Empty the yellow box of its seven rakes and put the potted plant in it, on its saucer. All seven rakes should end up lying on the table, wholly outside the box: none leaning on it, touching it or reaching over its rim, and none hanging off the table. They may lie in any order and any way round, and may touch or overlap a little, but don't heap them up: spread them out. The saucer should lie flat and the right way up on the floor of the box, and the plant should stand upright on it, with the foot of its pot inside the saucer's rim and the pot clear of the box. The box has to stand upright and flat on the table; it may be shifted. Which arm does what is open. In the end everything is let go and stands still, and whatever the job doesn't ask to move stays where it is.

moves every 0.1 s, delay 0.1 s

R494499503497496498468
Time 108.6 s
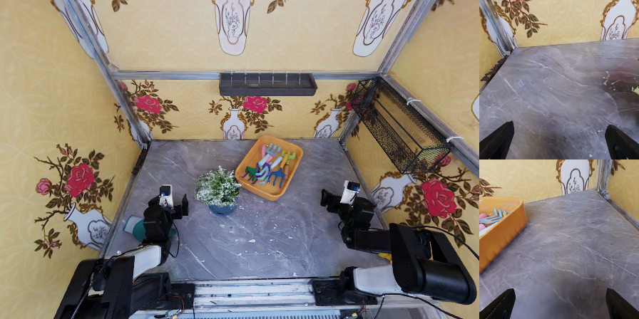C551 R603682351505538592598515489089 L434676344494532595600507504088

R488498505494492496468
R479495510491487493482
R470490514489481491500
R464493514486478489500
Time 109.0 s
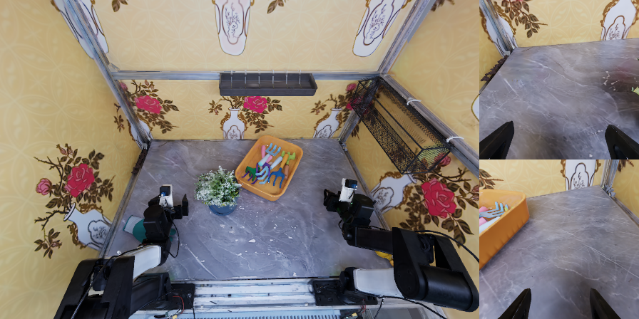C551 R601681353501543590599510494056 L434676344494532595600507504088

R463498511483477489500
R462503507481477488500
R462504505480477488500
R462505505480477488500
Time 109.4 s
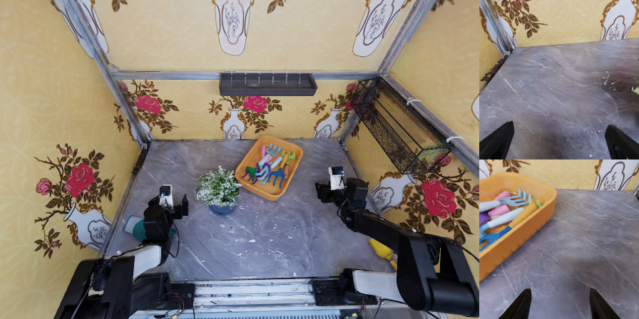C551 R591676359488553584599500514056 L434676344494532595600507504088

R463508504479477488500
R463509503478477488500
R463508502479477488500
R463505501479477489500
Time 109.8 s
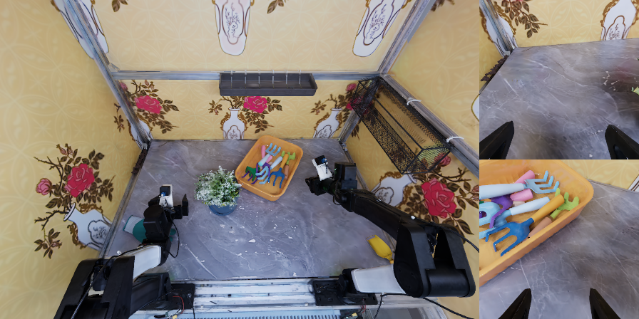C551 R578675365478569569592491538056 L434676344494532595600507504088

R464505500479477489500
R465505499479477488500
R465504498479476488500
R466505496479476488500
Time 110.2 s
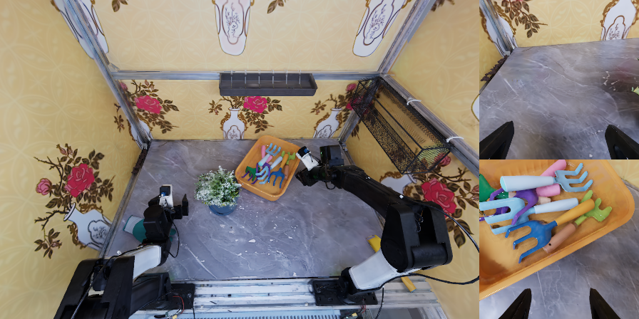C551 R567673371473581552581489558056 L434676344494532595600507504088

R469505495479477488500
R480507490483483490500
R483507487483485491500
R486507486484486491500
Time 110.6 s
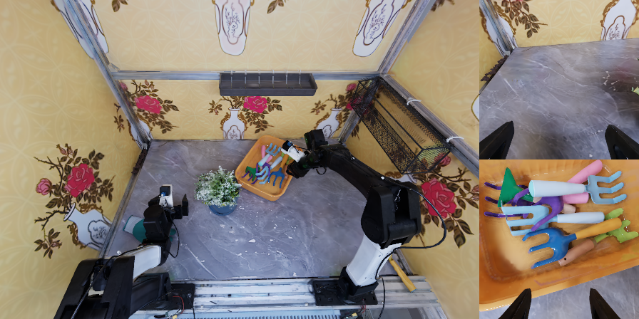C551 R559672373473589536568491573056 L434676344494532595600507504088

R484504492485487492500
R486505491487488493500
R489506488488490493500
R492506487489491494500
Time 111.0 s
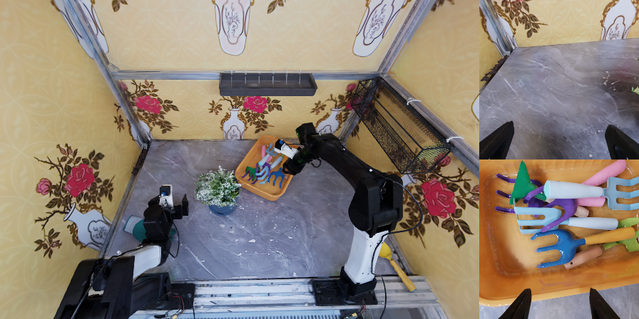C551 R555671375475593526559493580056 L434676344494532595600507504088

R492505489490492495500
R491505491490492495500
R491505491490492495500
R491505491490492495500
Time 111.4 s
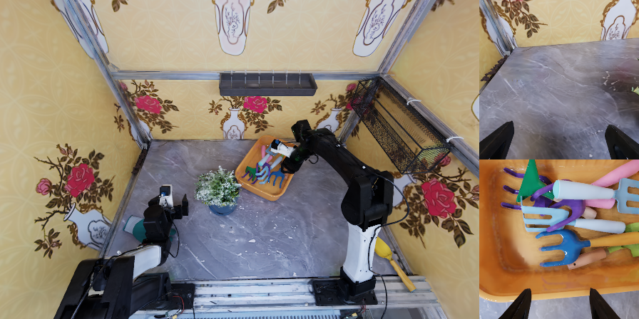C551 R552671376477595521554495584056 L434676344494532595600507504088

R494506488491494496500
R496506487492496497500
R498506487493497498500
R498505490494497498500
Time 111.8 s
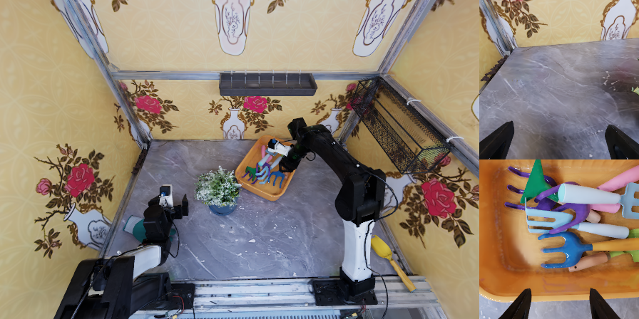C551 R551671376478596517551496586056 L434676344494532595600507504088

R497505492495497499500
R497505492496498499500
R497505492496498499500
R498504494497499499500
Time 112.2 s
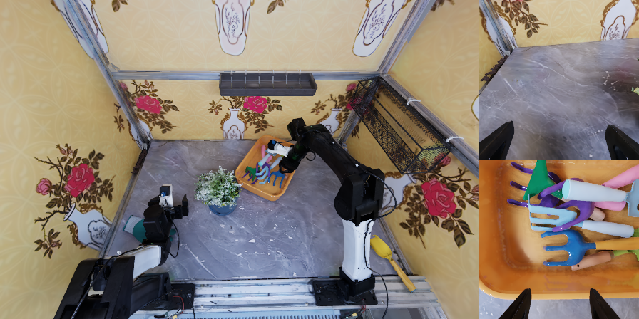C551 R551671375479597515550498587056 L434676344494532595600507504088

R499503496
hold
hold
R500498502
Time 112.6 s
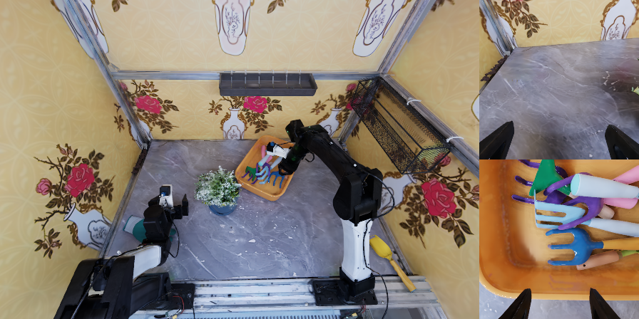C551 R550672373480597512549500587056 L434676344494532595600507504088

R500498502
R500498502
hold
hold
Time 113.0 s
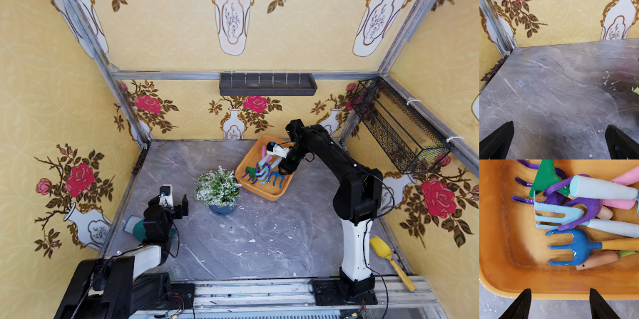C551 R550672374479597513549499587056 L434676344494532595600507504088

hold
hold
R502515500 L507495490498501500460
R504529499 L514490480497502501460
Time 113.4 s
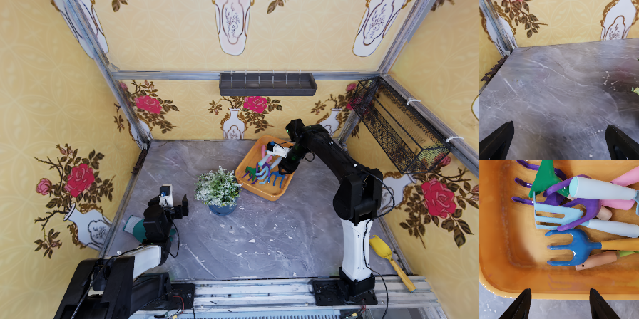C551 R550672374479597513549499587056 L434677344494532594600507504070

R505538498 L521484470496503501471
R505535501 L523490465492504501492
R503527507504500502500 L521503462486502501500
R502517508505500502500 L512515471484500501500
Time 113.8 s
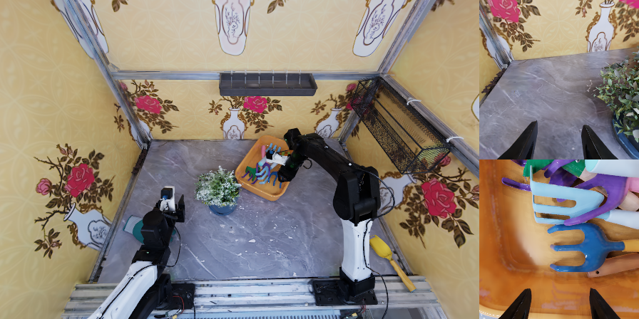C551 R551683371481598508549502587056 L442666337500526597600509498042

R503514505504500502500 L513510472484499501500
R504511503503500502500 L514503472486499501500
R506512501 L520493467489500501500
R506508501 L512490474493498501500
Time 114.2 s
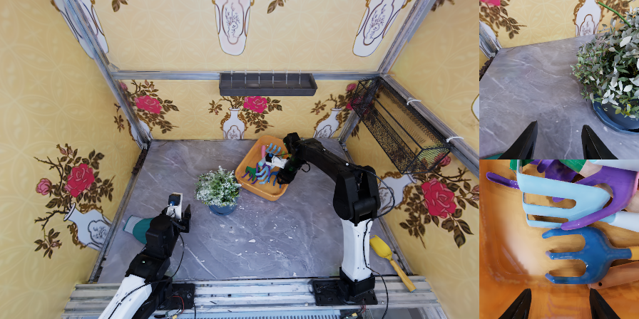C551 R551689372480598510549501587056 L450667328505537593599509491042

R510504498 L510491476492496502500
R513500496 L511494476490495502500
R516499492 L519487473492497502500
R515494492 L510487480495495501500
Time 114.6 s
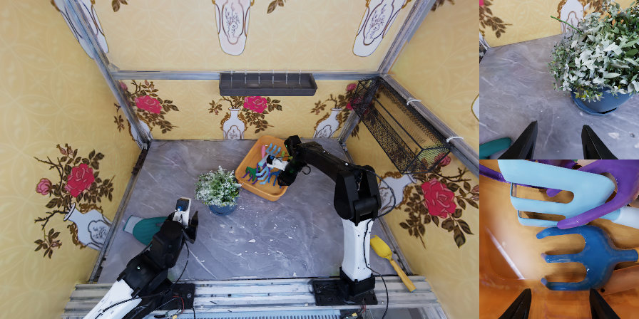C551 R553692372479597512549500587056 L461662318513544589598509481042

R519494488 L508488484496492501500
R521496484 L511489487495492501500
R524497480 L523484485495495501500
R522498481 L516484490498494500500
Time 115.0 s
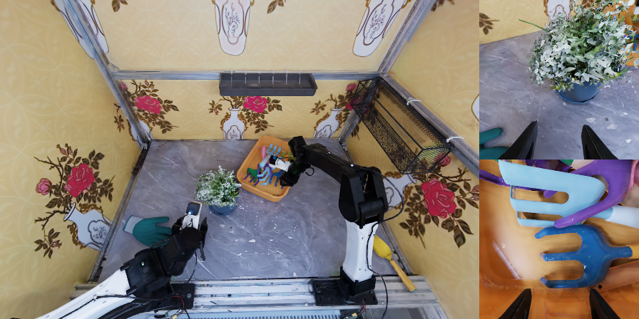C551 R555691371477596514548498588056 L469660313513550586597511479042

R522499478498501498500 L516485494499494499500
R523501474497502498500 L520486497498495499500
R526501469497502498500 L529483498498497498500
R524502472496502498500 L525485499499498498500
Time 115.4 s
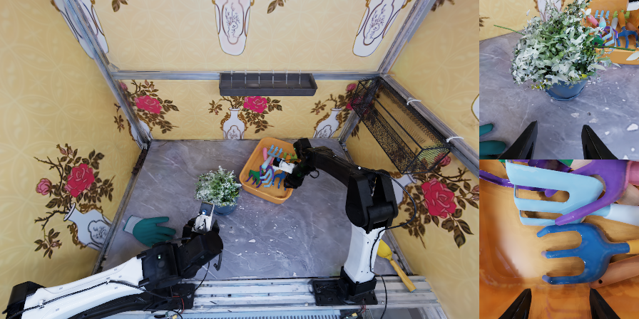C551 R558690368477596516547496588056 L478657310513554583597511478042

R524503471495503498500 L525489503498498499500
R524505470495503498500 L527489507498499499500
R526505465495503498500 L537486510497501498500
R524506467494503497500 L531490507498501498500
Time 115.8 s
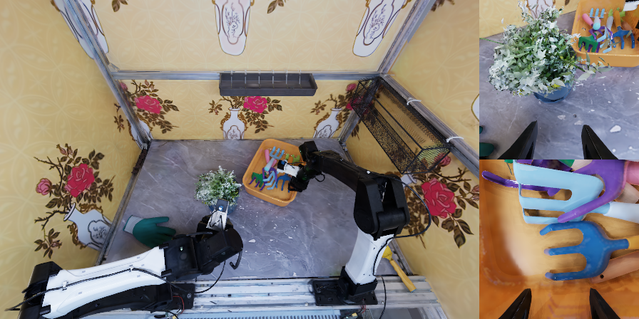C551 R563688363476595519547494588056 L490656312512558581596513476042

R522506470493503497500 L532491511497502497500
R519507473493503497500 L534493515497503497500
R519507471493503498500 L541493520496504497500
R519507472492503498500 L533494517497504498500
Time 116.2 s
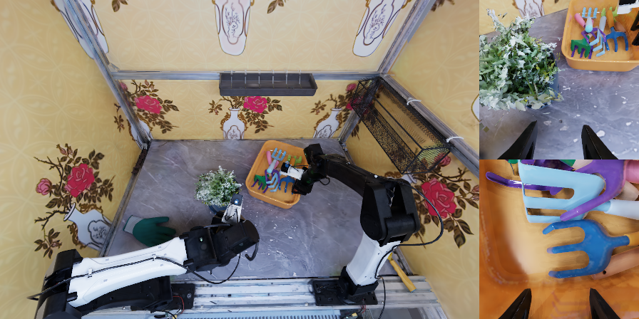C551 R565688360477595519546493588056 L498656314514561578596511474042

R516501474492504498500 L532495520497505498500
R513495477492504497500 L532496524497505498500
R511489478492503497500 L537498530497505498500
R511488480492503497500 L530498523498505499500
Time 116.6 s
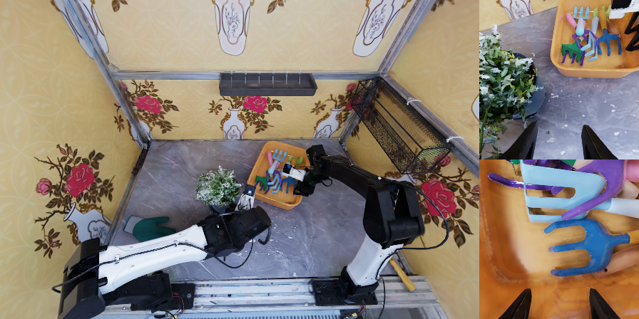C551 R567687358477595518546494588056 L508657321517565575595509471042

R510480483494504498500 L529499524498506499500
R509473486496504499500 L528499528498506499500
R508466489497504499500 L532500536497506498500
R507468492499503500500 L526501529498505499500
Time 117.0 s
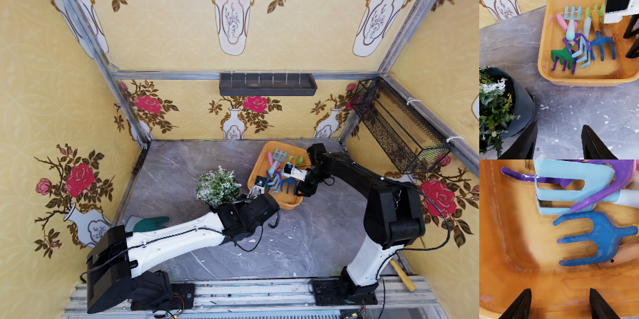C551 R568684355479597512547499588056 L516659329519568571594508467042

R514470494501506500500 L525502528498506499500
R522475493500508500500 L525503530498506499500
R528475494500510500500 L528504538497506498500
R523478497501509500500 L522504531498505499500
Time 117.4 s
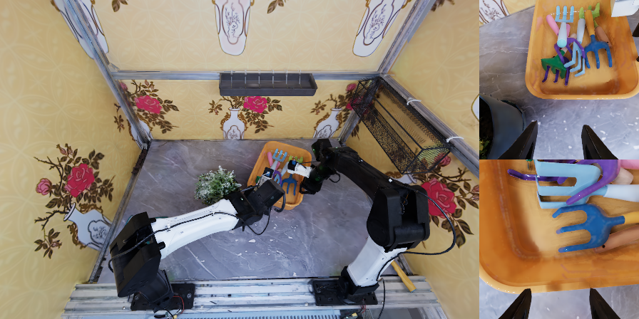C551 R571678354480597512550500587056 L523662338522570567593507463042

R524487497502509500500 L520506530498506499500
R527496496502510500500 L520506532498507499500
R532503496502511500500 L523507540497507499500
R527505496502510500500 L517506533498505499500
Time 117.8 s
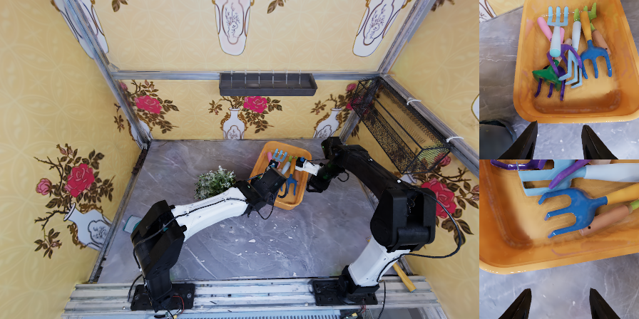C551 R579676355481597513557500582056 L529665348525573564591505459042

R516501498502506500500 L515509532498506500500
R506496500503503501500 L515510531497507500500
R502494499503502501500 L516510536497506500500
R501494499503502501500 L511512531497505501500
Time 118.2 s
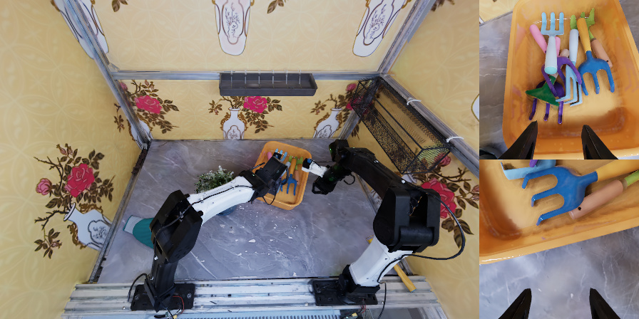C551 R585679354482597514562500579056 L534668359529574561589503455042

R501494498503502501500 L507513524496505502500
R501494498503502501500 L507511518497505502500
R501495498 L506508517497505501500
R500496499 L504508514498504501500
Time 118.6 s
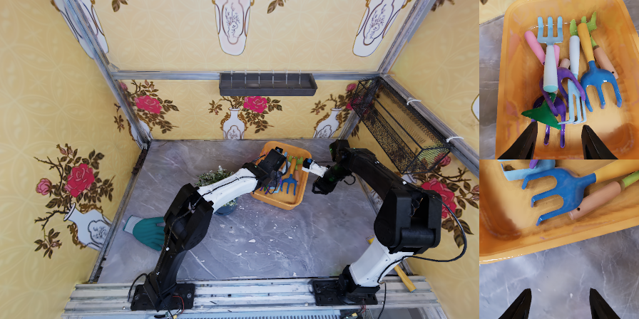C551 R585678354482597515562499579056 L537671367531575558588501452042

L502507512498503501500
L502507511498502501500
L502506511498502501500
L502506511498502501500
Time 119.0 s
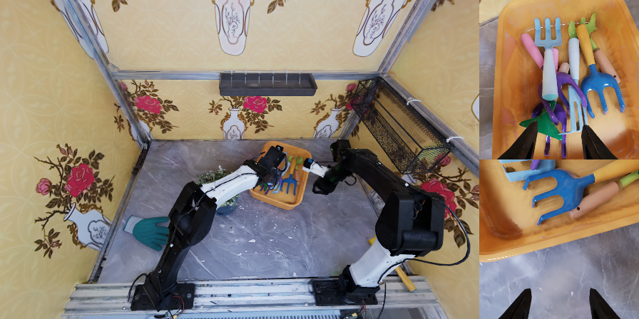C551 R585677353482597516563499578056 L539673370532576556587500450042

L501507511498502502500
L500507509
L499506506
L498505503
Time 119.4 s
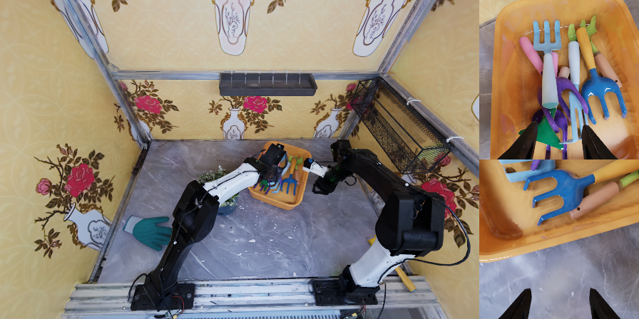C551 R585677353481597516563499578056 L540674372533577555586500449042

L498504503
L498503504
L498503504
L499503502
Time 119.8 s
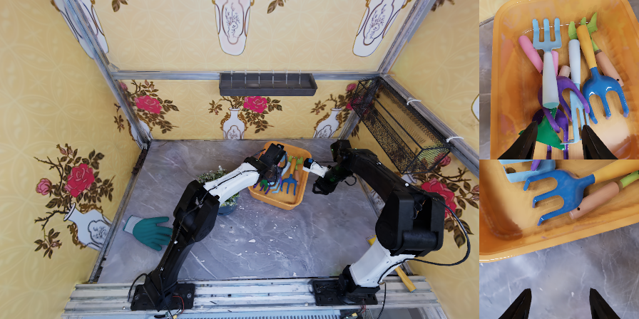C551 R585677353481597516563499578056 L539674373533577555586500448042

L500502501
hold
hold
hold
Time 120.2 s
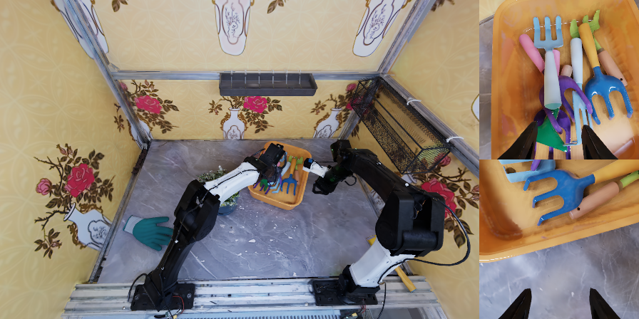C551 R585677353481597516563499578056 L539675373532578554586501448042

hold
L499500504498497495500
L497501509496495491500
L495502515493491486500
L495504520491487481500
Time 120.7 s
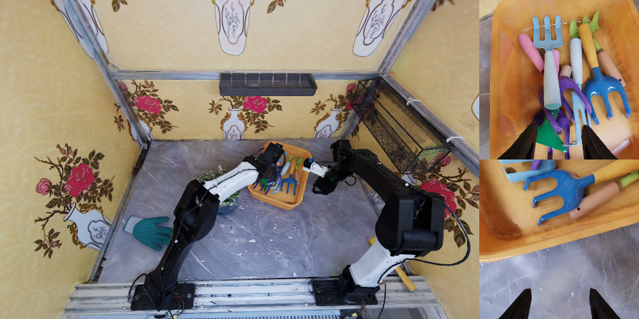C551 R585677353481597516563499578056 L538675374534578553586497449042

L499507522490486478500
L505508521489485476500
L515513521492489480500
L523517521495493485500
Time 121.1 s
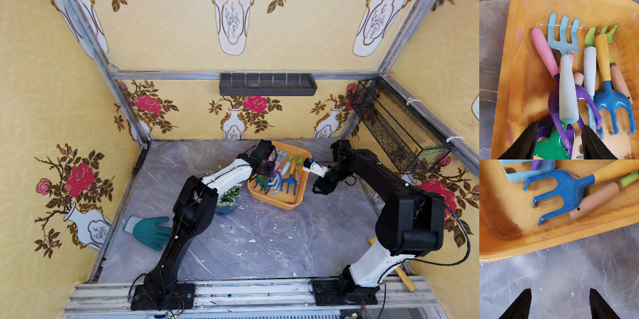C551 R585677353481597516563499578056 L536680382540577550590476465042

L525520521498496490500
L523521519499498494500
L519517516500498496500
L516513513500498497500
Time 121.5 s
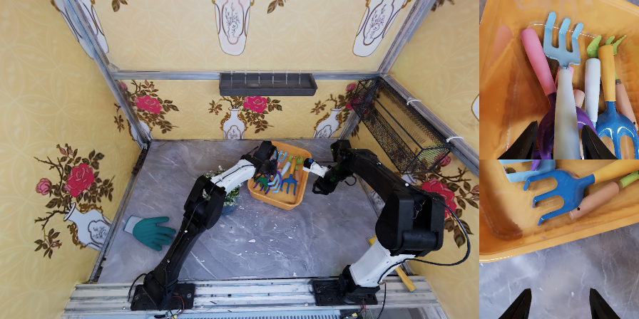C551 R585677353481597516563499578056 L543688389543575550590470467042

L510507505
L505504501
L502501498
L502500498
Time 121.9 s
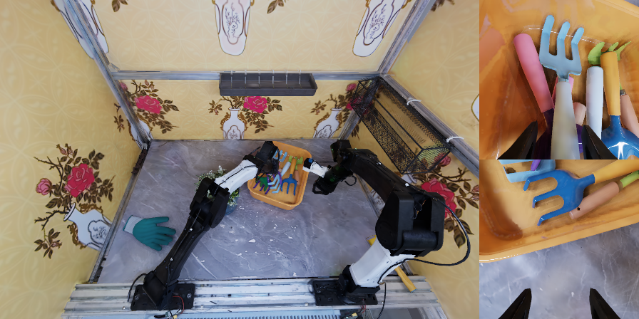C551 R585677353481597516563499578056 L544690391544575550589469468042

L503500498
L502501498
L501501498500499499469
L501501499500500499469
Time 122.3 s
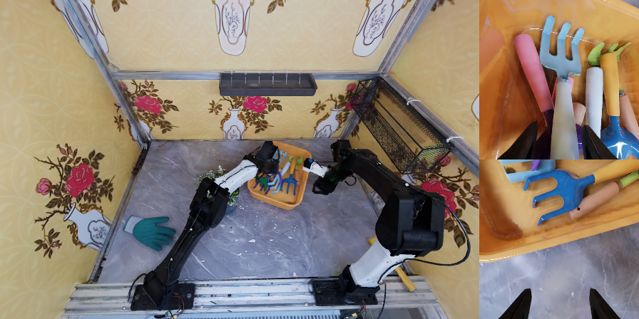C551 R585677353481597516563499578056 L544689391544574550589468469027

L501501499500500500484
L500501499500500500489
L500501499500500500489
L500502499500500500489
L499488497
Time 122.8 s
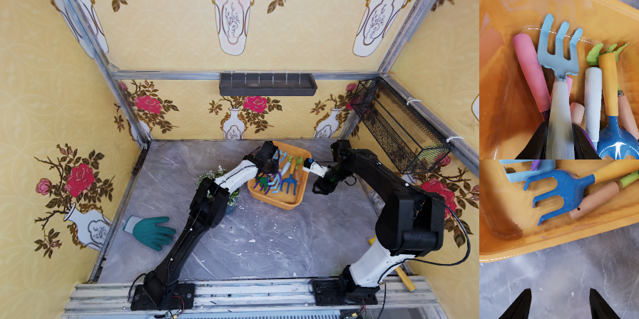C551 R585677353481597516563499578056 L545689391545574550589468468023

L497475495
L489459486
L482443477
L481430476
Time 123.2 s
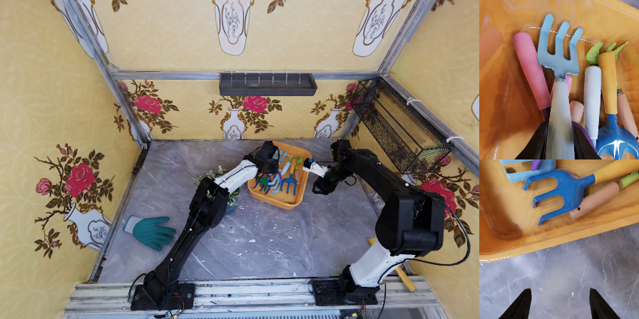C551 R585677353481597516563499578056 L543687388544576549590468469023

L484423481
L492437492504500497490
L495457495503500498490
L498470499503500498490
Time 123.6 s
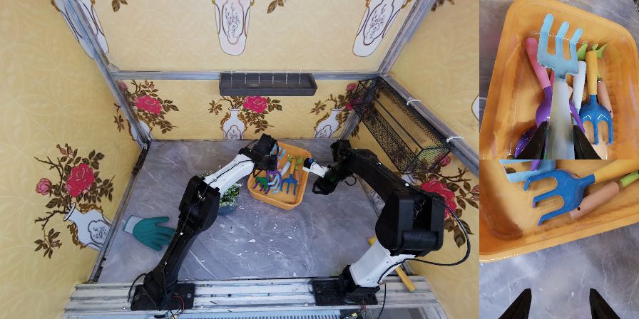C551 R585677353481597516563499578056 L539674383543576548590468470023

L499473500503500498490
L500471502504500497490
L501470502505500497490
L501471503505500497490
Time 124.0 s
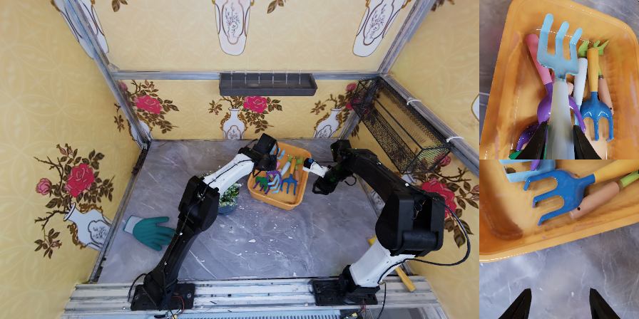C551 R585677353481597516563499578056 L539675383542577547590469470023

L501474502504500497490
L501479502504500498490
L500489501
hold
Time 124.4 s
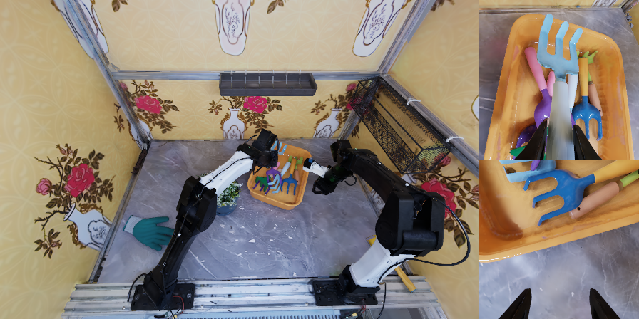C551 R585677353481597516563499578056 L539667383545574550589467469023

L499506501
L499508500
L499508500
L500507500
L500507500
L500507500
L500507500
L500507500
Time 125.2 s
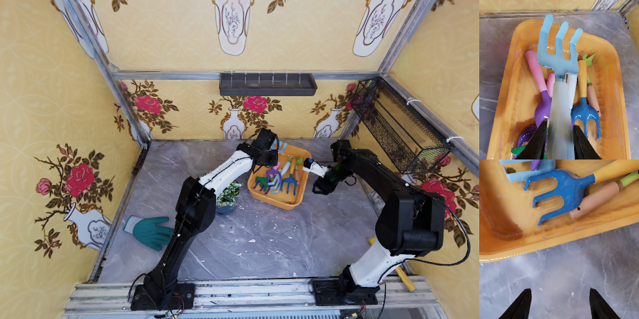C551 R585677353481597516563499578056 L539666384545574551589467469023

L500507500
L500507500
L500506500
L500505500
L500505500
L501505500
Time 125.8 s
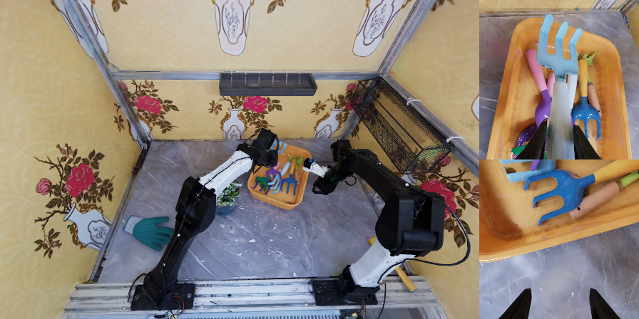C551 R585677353481597516563499578056 L539666383544574551589468469023

L501503501
L501502501
L501502501
R491499509501505501478 L493496504501502500490
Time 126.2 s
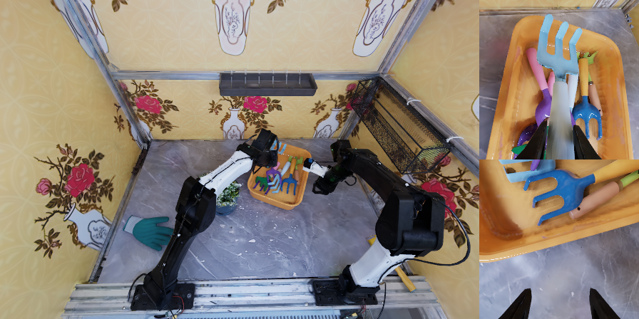C551 R585677353481597516563499578056 L539667383544574550589468469023

R483498518502510503478 L484490507502504501490
R477496527503515504488 L473487511503506501490
R471495535504517505500 L461484515504507501490
R471495537505518505500 L455479516505507500490
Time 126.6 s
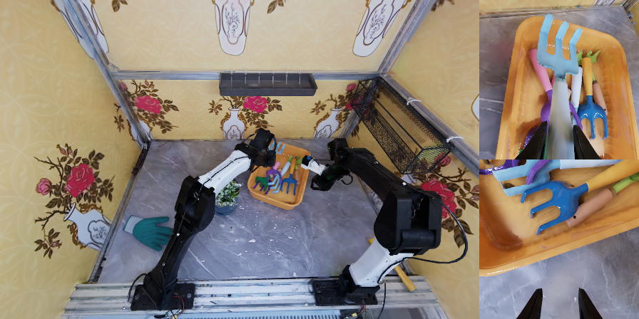C551 R580676358481596519570500571034 L533670386543576549589471466023

R472496537505520505500 L455470516508508498490
R473497537505520505500 L460461515511510496490
R473496539505521504500 L461463514511511496490
R481497531504516503500 L476467509510509496490
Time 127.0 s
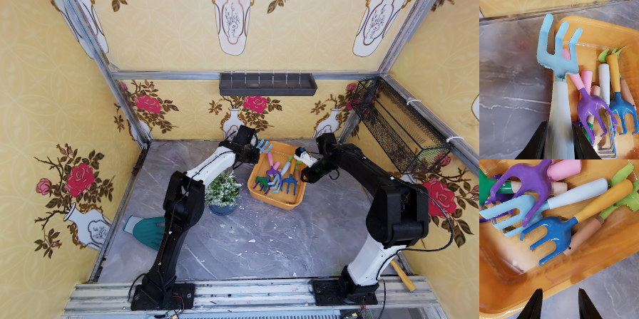C551 R572675367480594526581501558034 L518670392545575549588473461023

R481498531504516503500 L477473509509509497490
R480498532505517503500 L475477509509510497490
R475498537506519504500 L469479510510511497490
R480499530505514503500 L475476508509509496490
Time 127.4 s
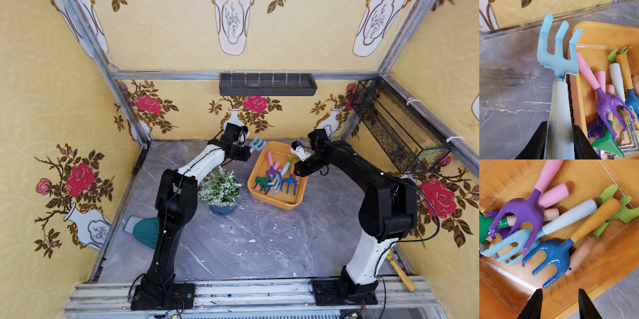C551 R567675373481593531588503548034 L510671395547574549586475455023

R480499531505515503500 L472477510510508497490
R480500534505517503500 L474478511511510496490
R475500539506519503500 L470483511511511496490
R479501530506514503500 L479481507509509496490
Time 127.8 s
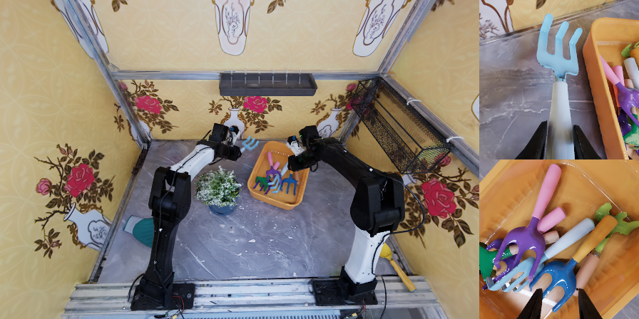C551 R560675382483592536594504533034 L499675400550571549582477448023

R480503529505515503500 L476486509509509497490
R480503531506517503500 L477492508510510497490
R475504539507519504500 L473501509510511497490
R479504530506514503500 L480501505507509497490
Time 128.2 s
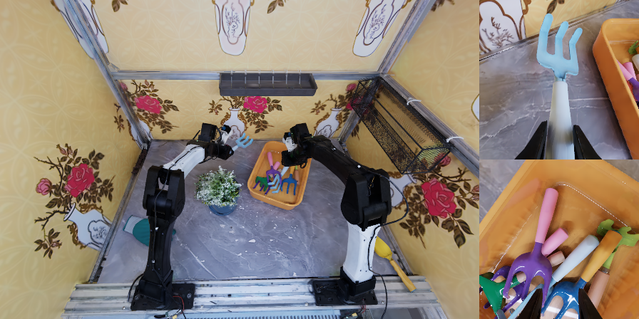C551 R555676388485590540597506522034 L491675403553568551580480443023

R481505528505514503500 L477505508507509498490
R483504528506515503500 L478512508507510498490
R479504533507517503500 L474522508506512498490
R482505525505513502500 L480520504504509498490
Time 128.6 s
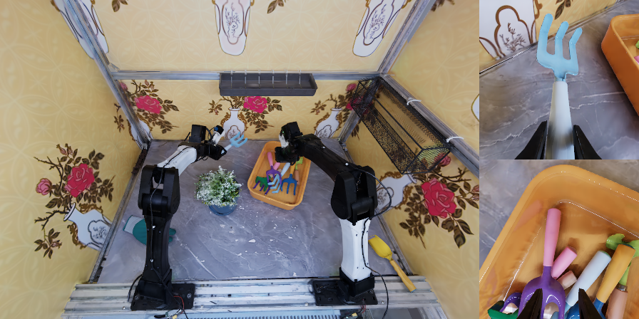C551 R550678395487589545599509510034 L482677407556564552576485437023

R488504517504509501500 L478520504504509498490
R495501510503505500500 L479517504506510498490
R498499509504504499500 L479517506507511497490
R498499509504503499500 L482522504506510497490
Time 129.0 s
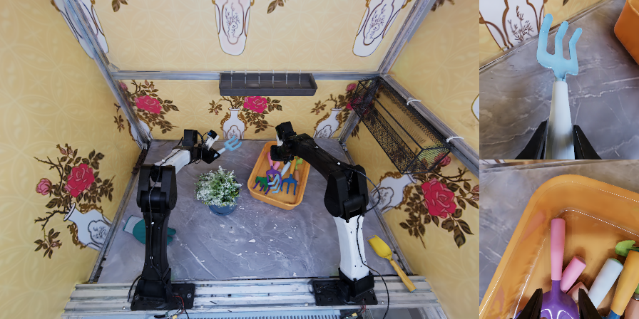C551 R547679398489588546599511503034 L472687409559563551572488432023

R497499509504502499500 L486522504506509497490
R496499508503501500500 L495517502505508497490
R496500506 L503515501504507496490
R497501503 L505508499503505496490
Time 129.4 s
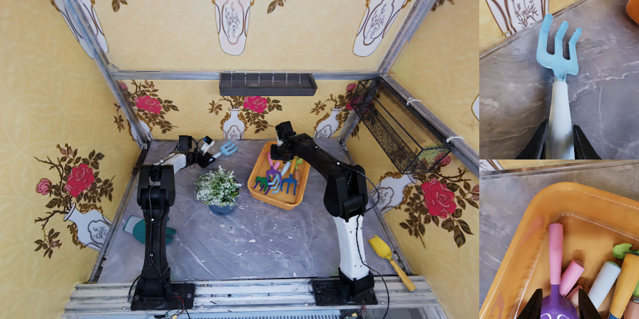C551 R547679400490587549599510501034 L468696410561561551569491428023

R498501501 L504504498501504497490
L503502496500503497490
L503502495499503497490
L503502495499503497519
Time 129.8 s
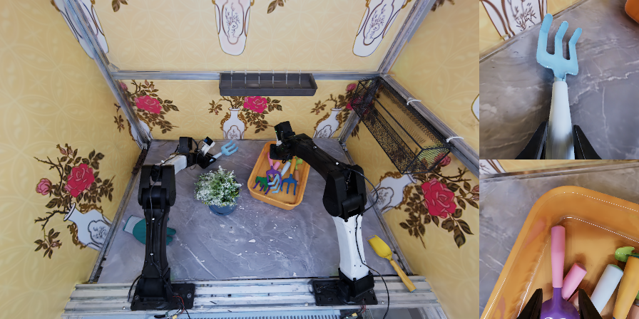C551 R546679400490586549599510501034 L468696411561560552568492427023

L503502495498503497519
L502502495498502497514
L501503496498501498500
L493497492
